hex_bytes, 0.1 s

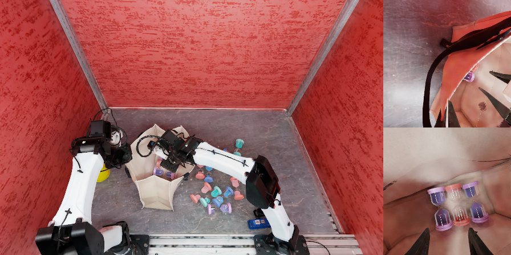R -92 757 422, -40 87 28, 39 -11 91, 48. L -236 682 397, 24 88 41, 92 -34 20, 2. Camera 888, 2 77 63, 100 -2 0

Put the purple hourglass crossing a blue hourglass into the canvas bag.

80C85E6EF7B57FE8DB7A8800800800800800800FFF
